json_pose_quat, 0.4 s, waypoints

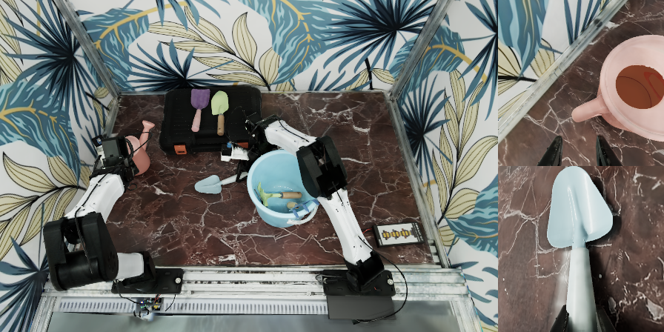R 341 47 22, -38 57 -72, 92 14 -38, 22. L 319 435 116, 47 50 -73, 64 -76 -11, 31. Camera -141 -10 940, 50 2 -87, 1 -100 -2
{"right": {"position": [0.341, 0.047, 0.022], "rotation": [0.363, -0.653, -0.660, -0.075], "gripper": 0.022}, "left": {"position": [0.319, 0.435, 0.116], "rotation": [0.176, -0.879, -0.299, -0.327], "gripper": 0.031}}

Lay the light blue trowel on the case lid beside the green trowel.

{"right": {"position": [0.385, 0.106, 0.110], "rotation": [0.380, -0.749, -0.515, -0.170], "gripper": 0.000}, "left": {"rotation": [0.175, -0.879, -0.299, -0.327], "gripper": 0.032}}
